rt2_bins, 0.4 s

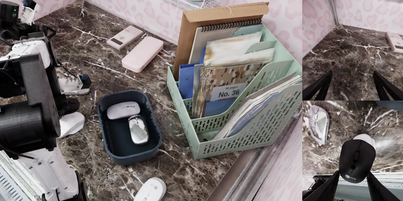R 160 -32 92, 3 21 -98, -35 -91 -21, 58. L 389 354 76, 86 17 -48, 23 -97 7, 89. Camera -39 -567 691, 51 41 -75, 64 -77 1

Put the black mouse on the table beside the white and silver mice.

0 120 163 119 128 129 133 121 128 128 128 128 128 128 0
